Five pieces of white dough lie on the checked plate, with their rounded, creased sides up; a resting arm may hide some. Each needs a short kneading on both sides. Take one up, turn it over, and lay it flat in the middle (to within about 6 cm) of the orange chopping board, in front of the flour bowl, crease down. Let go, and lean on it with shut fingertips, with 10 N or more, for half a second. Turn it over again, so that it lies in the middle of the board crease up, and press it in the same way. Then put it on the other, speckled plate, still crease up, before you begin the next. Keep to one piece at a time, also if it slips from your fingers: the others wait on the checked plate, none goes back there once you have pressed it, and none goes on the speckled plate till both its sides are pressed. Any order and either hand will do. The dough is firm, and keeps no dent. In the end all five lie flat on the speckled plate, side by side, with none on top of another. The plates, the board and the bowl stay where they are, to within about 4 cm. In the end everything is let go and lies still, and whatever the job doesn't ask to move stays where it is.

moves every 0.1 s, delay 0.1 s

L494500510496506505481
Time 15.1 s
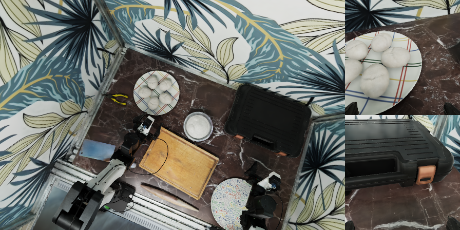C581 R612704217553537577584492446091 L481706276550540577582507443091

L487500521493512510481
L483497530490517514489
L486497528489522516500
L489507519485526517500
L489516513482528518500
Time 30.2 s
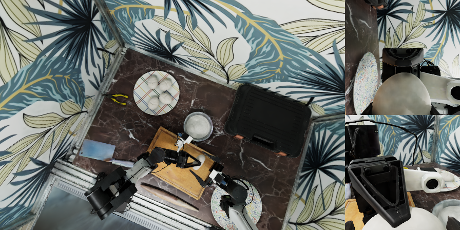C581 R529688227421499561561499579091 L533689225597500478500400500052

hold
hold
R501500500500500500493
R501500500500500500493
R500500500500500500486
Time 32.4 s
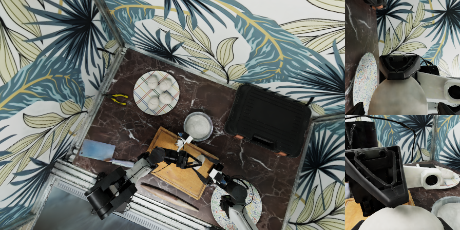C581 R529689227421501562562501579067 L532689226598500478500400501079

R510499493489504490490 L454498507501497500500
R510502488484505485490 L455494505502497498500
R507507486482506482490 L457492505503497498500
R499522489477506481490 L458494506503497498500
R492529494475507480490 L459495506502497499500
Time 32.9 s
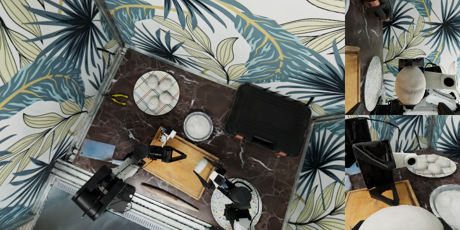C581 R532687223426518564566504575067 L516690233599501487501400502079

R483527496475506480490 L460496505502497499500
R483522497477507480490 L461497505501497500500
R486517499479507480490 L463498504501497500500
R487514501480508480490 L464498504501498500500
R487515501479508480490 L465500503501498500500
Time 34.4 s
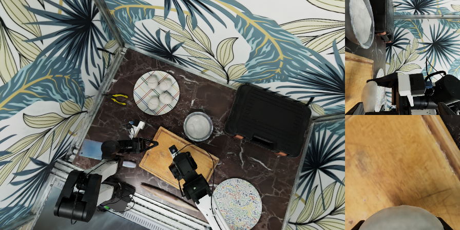C581 R510712225480596521586507551067 L487689245600500505500400501079

R506512487485504487490 L499499497
R507510487487503489490
R506509489488503490490
R505508490489502491490
R504508491490502491490
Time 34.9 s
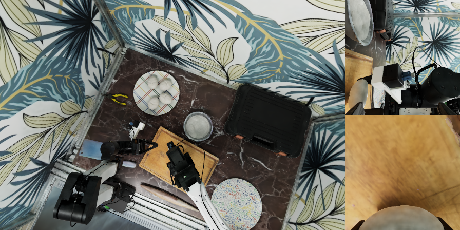C581 R510717225492599509589503545067 L486689244600500505500400500079

R504507490490501492490
R503504490492500493490
R503501490494500495490
R503499490495499496490
R503500491496499497490
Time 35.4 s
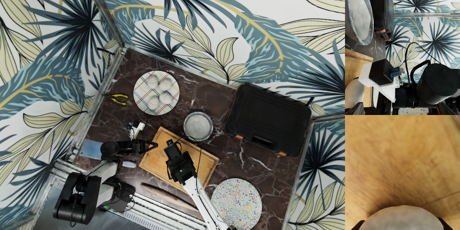C581 R511719224496600504590502544067 L486689244600500505500400501079

R502500492496499497490
R502500493497499497490
R501500494497499497490
R501500495
R501500497
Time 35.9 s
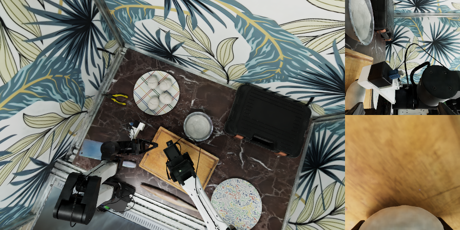C581 R511719222499600501590501544067 L486689244600500505500400501079

hold
hold
hold
hold
R500500501501500501520
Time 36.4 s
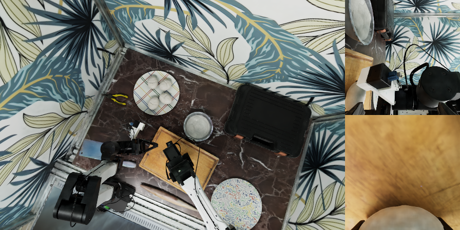C581 R511719222499600500590501545067 L486689244600500505500400501079

R500500501501500501520
R500500501501500501515
hold
hold
hold
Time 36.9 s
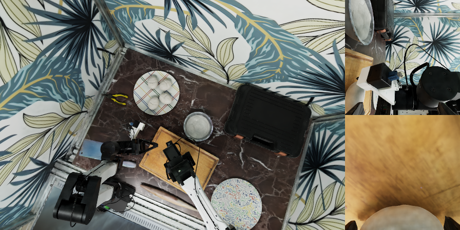C581 R511719222499600501590501545086 L486689244600500505500400501079

R501490499
R500480500
R501466499
R501454499500500500500
R501462498
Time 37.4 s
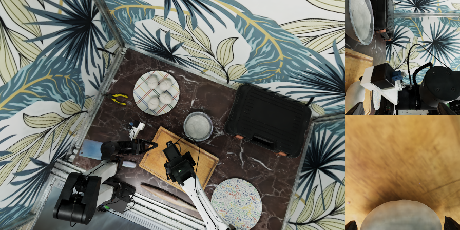C581 R511714223499600501590501544086 L486689244600500505500400501079

R503474495
R504488492
R504492493
R502492496
R501491497
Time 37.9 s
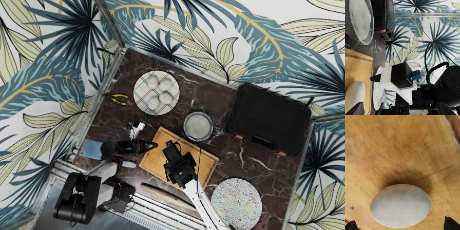C581 R511710222499600500590501544086 L486689244600500505500400501079

R500492499
R499492500
R499492501
R499494501
R499497501
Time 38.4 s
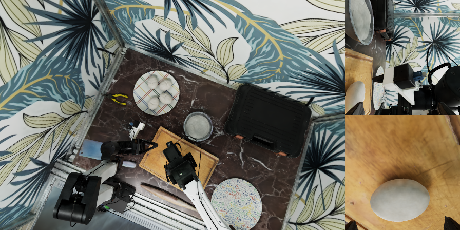C581 R512708221500600499590501544086 L486689244600500505500400501079

hold
R499502501
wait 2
R500502500
R500502500
R500502500
R500502500
R500502500
R500502500
R500504500500500500493
R500506500500500500493
R500508500500500500486
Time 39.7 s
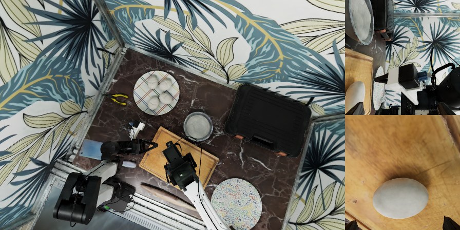C581 R511707222499600500590501545082 L486689244600500505500400501079

R501510499499500500486
R502511498499500499486
R502511498499500499486
R501516498499500500486
R501522499499500500486
